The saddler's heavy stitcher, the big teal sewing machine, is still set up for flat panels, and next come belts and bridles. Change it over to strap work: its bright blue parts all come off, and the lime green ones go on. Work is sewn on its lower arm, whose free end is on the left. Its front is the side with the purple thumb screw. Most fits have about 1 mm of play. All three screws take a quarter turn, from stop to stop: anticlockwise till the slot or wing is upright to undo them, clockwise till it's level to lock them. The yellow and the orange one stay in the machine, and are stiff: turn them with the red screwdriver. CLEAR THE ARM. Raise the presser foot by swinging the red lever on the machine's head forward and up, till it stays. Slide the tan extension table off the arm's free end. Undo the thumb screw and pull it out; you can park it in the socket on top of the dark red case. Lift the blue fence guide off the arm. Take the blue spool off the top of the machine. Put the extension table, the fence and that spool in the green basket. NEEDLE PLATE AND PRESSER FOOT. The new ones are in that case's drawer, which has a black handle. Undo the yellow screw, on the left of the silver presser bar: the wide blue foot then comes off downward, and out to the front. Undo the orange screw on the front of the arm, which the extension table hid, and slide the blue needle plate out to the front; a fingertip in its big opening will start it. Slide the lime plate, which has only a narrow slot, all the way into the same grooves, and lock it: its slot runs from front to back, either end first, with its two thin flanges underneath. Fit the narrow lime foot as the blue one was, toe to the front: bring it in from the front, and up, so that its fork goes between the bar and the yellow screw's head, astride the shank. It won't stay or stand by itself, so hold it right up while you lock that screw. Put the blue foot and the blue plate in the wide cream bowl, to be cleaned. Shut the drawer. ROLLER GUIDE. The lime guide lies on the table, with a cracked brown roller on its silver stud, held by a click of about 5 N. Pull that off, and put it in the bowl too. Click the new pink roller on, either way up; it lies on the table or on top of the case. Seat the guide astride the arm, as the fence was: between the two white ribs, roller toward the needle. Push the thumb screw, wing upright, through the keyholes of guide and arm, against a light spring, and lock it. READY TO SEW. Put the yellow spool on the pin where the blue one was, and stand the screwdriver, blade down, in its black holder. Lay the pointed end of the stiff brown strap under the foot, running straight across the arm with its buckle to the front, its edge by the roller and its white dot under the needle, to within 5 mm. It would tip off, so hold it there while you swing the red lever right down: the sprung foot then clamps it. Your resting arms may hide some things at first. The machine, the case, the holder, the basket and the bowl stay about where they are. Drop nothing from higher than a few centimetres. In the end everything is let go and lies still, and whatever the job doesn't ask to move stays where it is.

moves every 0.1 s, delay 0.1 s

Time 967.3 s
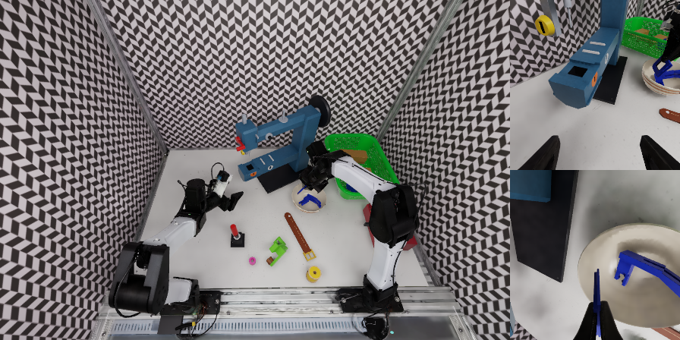C551 R545695382478595522568531434006 L474679374563535569573501432074

R506520498495499498496
R506517498496499498496
R505515499496500498496
R505515498496500498496
R506515497495500498496
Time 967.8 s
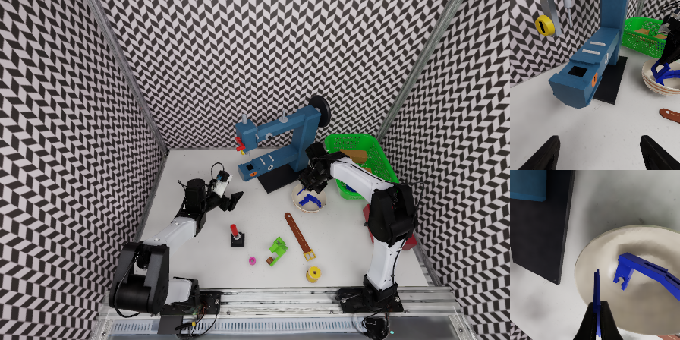C551 R545696382478595521569530434006 L474679374563535569573501432074

R506514497496500498496
R504509497497500498496
R502504497
hold
R500504499
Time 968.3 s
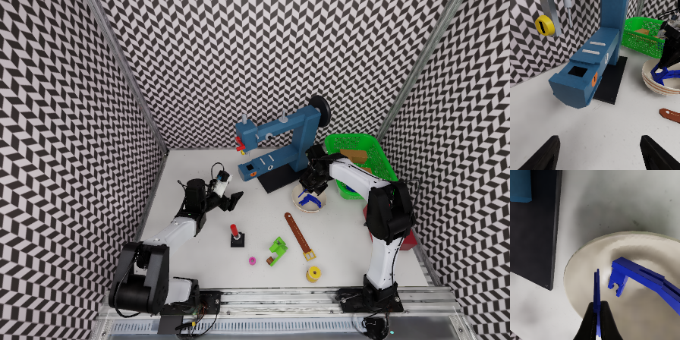C551 R546700382480596518569527433006 L474679374563535569573501432074

R500507499
R500509499
R499511500
R499510502
R498509503
R498507503501499500496
